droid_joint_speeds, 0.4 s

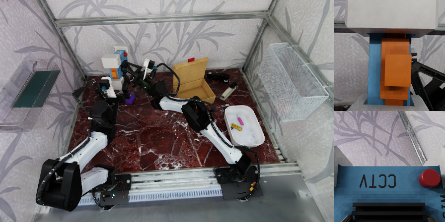R joints 43 154 121 75 -15 38, 451 195 317, 33 68 66, 94 -16 -31, 64. L joints -13 62 27 44 -10 1, 363 240 306, 98 -7 17, -8 -100 2, 89. Camera -199 32 872, 57 -2 -82, -6 -100 -2

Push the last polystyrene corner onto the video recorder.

[-0.01, -0.04, -0.07, 0.02, -0.03, -0.02, 0.76, -0.11, -0.60, -0.27, -0.25, -0.10, 0.02, 0.05]
